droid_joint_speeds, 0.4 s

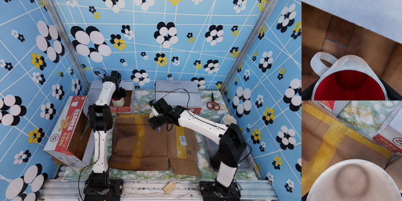R joints 47 106 88 -40 7 8, 337 28 156, 43 30 -85, 59 -81 2, 87. L joints 0 142 138 -67 -5 -21, 553 315 106, 30 10 -95, 35 -94 2, 85. Camera -124 62 886, 64 1 -76, 2 -100 1

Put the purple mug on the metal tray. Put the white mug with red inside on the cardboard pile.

[-0.33, -0.57, -0.56, -0.12, 0.23, 0.43, 0.50, -0.01, -0.34, 0.07, -0.21, 0.05, 0.14, 0.53]
